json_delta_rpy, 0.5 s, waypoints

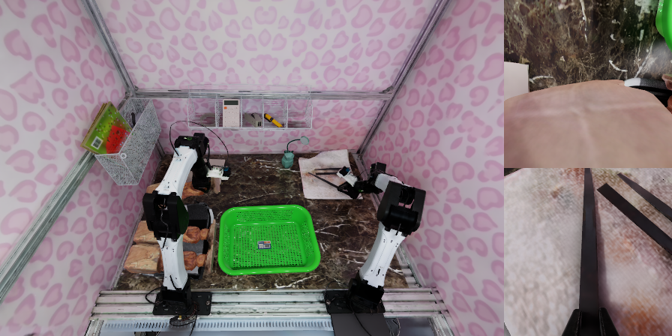R 475 -385 24, 45 51 -73, 76 -65 1, 15. L 401 245 167, 3 -7 -100, -100 -8 -2, 53. Camera -119 52 889, 65 0 -76, -1 -100 -1

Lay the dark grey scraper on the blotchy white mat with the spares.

{"right": {"position": {"x": -2.0, "y": 0.5, "z": 0.1}, "rotation": {"roll": -0.4, "pitch": 0.4, "yaw": -0.2}, "grip": 0.00}, "left": {"position": {"x": -53.7, "y": 18.2, "z": -39.9}, "rotation": {"roll": 1.7, "pitch": 10.1, "yaw": -8.2}, "grip": 0.15}}
